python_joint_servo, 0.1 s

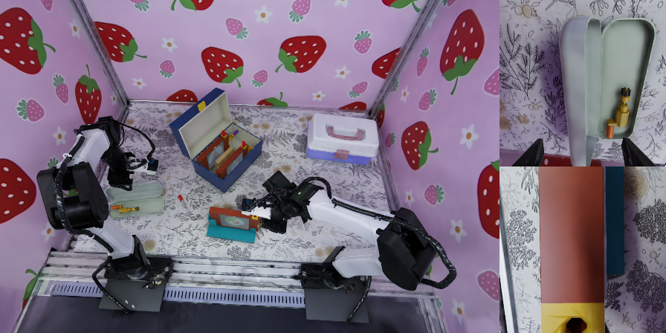R joints 48 72 40 -39 -15 -33, 145 -86 81, 4 41 -91, 99 -12 -1, 18. L joints 16 92 69 -67 0 96, 267 379 110, 0 0 -100, -99 -17 0, 64. Camera -194 -42 911, 56 1 -83, 4 -100 1
right.servo_j([0.833, 1.254, 0.704, -0.678, -0.257, -0.582])
right.gripper.move(0.018)
left.servo_j([0.280, 1.603, 1.206, -1.166, -0.003, 1.673])
left.gripper.move(0.064)

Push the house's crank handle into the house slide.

right.servo_j([0.844, 1.266, 0.712, -0.668, -0.243, -0.568])
right.gripper.move(0.000)
left.gripper.move(0.065)
